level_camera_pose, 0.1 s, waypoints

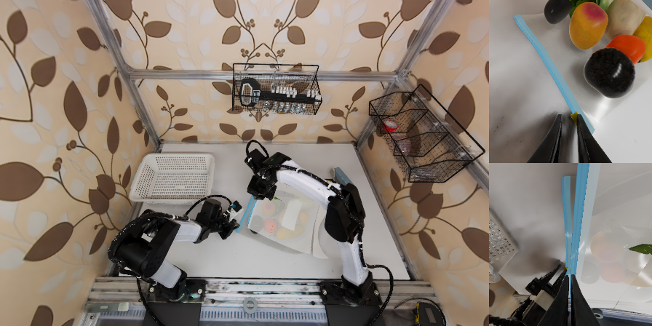R 47 766 443, -22 97 7, 90 23 -36, 3. L -40 869 372, 62 71 33, 56 -10 -82, 20. Camera 889, 0 78 63, 100 0 0
R512691361478597507590523464003 L490717343562571533556490418020

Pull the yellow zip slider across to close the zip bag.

R512691361478597507591523465000 L489717340561571533556490418014
